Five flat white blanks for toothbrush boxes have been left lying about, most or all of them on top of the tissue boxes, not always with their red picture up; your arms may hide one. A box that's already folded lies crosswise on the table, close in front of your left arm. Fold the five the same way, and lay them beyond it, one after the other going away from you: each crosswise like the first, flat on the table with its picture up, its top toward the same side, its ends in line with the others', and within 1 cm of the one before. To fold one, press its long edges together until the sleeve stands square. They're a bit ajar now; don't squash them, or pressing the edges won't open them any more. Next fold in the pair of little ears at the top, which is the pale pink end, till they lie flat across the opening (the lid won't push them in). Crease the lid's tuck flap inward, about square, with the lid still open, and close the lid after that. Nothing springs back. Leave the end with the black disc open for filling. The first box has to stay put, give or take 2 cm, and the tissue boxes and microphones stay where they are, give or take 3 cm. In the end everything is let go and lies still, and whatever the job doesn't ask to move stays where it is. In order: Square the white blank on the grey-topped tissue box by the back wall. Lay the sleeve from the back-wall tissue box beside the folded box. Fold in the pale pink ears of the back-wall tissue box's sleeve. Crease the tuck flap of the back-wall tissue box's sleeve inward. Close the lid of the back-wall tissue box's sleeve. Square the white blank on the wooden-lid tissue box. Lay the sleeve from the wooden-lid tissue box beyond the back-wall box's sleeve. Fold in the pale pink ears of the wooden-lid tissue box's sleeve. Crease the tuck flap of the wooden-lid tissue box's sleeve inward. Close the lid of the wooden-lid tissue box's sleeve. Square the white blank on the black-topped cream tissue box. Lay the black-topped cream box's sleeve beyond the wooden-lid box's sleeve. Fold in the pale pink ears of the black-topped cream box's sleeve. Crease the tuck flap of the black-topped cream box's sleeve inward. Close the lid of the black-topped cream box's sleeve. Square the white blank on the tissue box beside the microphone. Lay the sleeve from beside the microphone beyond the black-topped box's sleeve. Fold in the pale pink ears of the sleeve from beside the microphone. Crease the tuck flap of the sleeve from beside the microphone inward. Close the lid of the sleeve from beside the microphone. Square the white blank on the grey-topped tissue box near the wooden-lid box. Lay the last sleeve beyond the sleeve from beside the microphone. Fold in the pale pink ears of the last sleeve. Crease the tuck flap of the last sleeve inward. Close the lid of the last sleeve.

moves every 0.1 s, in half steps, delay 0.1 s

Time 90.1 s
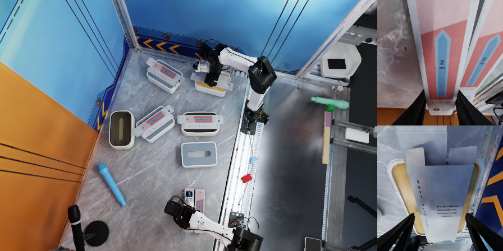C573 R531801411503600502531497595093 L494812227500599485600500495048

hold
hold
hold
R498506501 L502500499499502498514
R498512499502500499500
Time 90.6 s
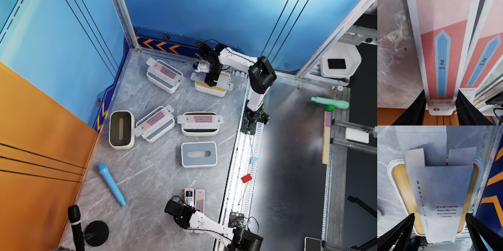C573 R530802411502600502531497595093 L494812227500599485600500495050

R497516497502500499494 L499498498499500498506
R498516494502498499494 L496496499
R498510499 L496496499
R500508500 L496496499
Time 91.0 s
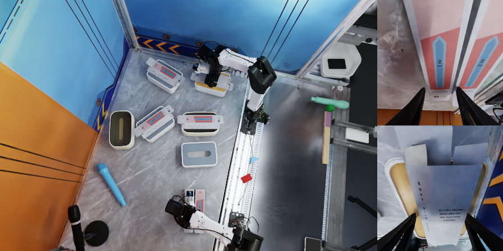C573 R530803410503600502531497595088 L495813227501599484600499495057

R500508500 L494494500
R500508500 L494494502
R500508500 L496490501500500500505
R500508500 L500488500500500500505
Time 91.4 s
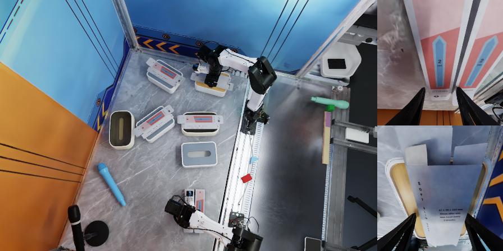C573 R530803410502600503531497595088 L494812227501599484600498495060

R500506500 L502480499499500498514
R500506500 L503474497499500498511
R500508500501500498493 L503462497499500498510
R500508500501500498493 L505454496500500500505
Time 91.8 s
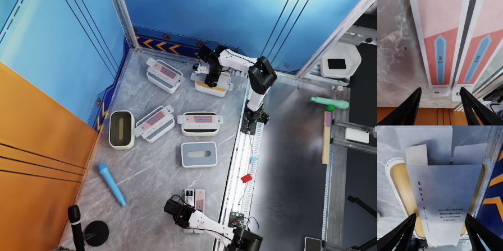C573 R530803410502600502530497595085 L494809227502599484600497495073

R501506502501500498488 L507444496
R502506506501502498491 L509436495
R504506507505502496494 L507430496
R507504508507504496500 L507430496
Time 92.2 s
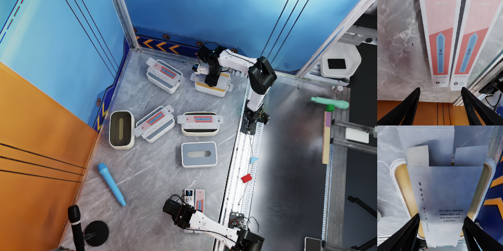C573 R530803409502600502530497595073 L493801227501599484600498495076

R507502508509502495500 L509438495
R507498508510502493500 L509444495
R506492505509500495494 L509456495
R503486503505500496494 L507464496501502502500
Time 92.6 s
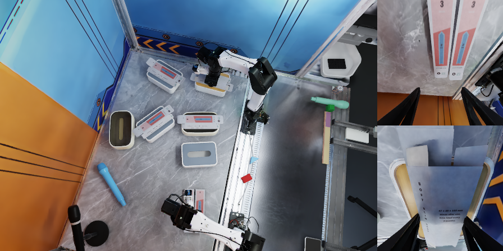C573 R530803409503600505530495595072 L493792228501599484600498495076

R502484501499498498491 L507478496
R502480499494498502492 L505486496
R501480502491498505488 L504488499
R498482501489498505489 L500488500
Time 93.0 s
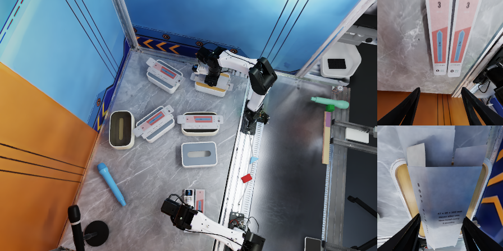C573 R530802409504600505530495595066 L494791227503599483600496494076

R501488504488500503488 L500488500
R500492506488500503495 L500488500504500505500
R494488502491498505500 L500490500
R493484498493496506500 L500494500
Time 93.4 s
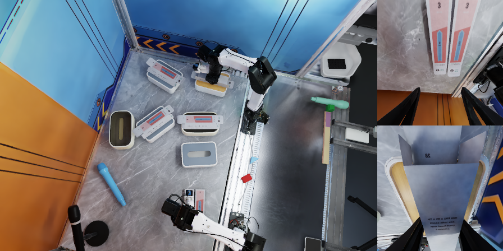C573 R531802411504600502532497595055 L494790227501599484600498494076

R493482496493496506500
R493482496493496506500
R493482496493496506500
R493484498495498504500
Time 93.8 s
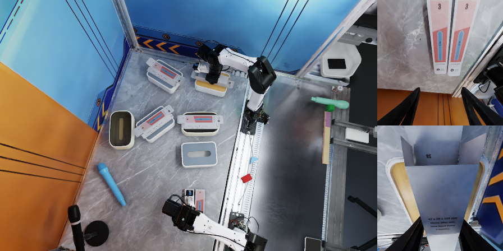C573 R530801411503600501531498595055 L494790227500599484600499494076

R497490497
R499496496
hold
hold
